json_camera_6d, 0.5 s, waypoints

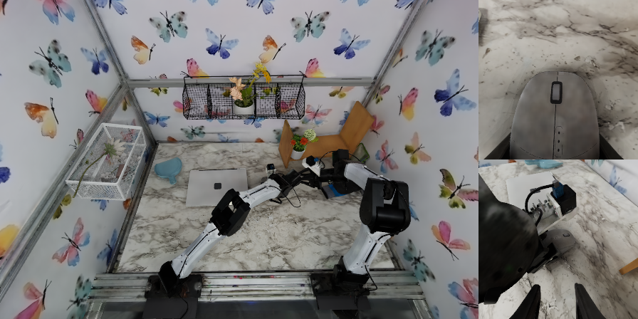R 277 81 917, -83 12 54, 31 -71 63, 34. L 151 139 1017, -14 5 99, 98 -12 14, 62. Camera 884, 0 -64 -77
{"right": {"position": [0.277, 0.081, 0.917], "rotation": [-0.462, -0.690, -0.558, 0.308, -0.714, 0.628], "gripper": 0.034}, "left": {"position": [0.151, 0.139, 1.017], "rotation": [-0.126, -0.991, 0.034, 0.983, -0.120, 0.142], "gripper": 0.062}}

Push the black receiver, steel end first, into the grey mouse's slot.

{"right": {"position": [0.274, 0.082, 0.917], "rotation": [-0.462, -0.689, -0.559, 0.308, -0.715, 0.627], "gripper": 0.034}, "left": {"position": [0.153, 0.137, 1.017], "rotation": [-0.134, -0.991, 0.024, 0.983, -0.130, 0.131], "gripper": 0.052}}
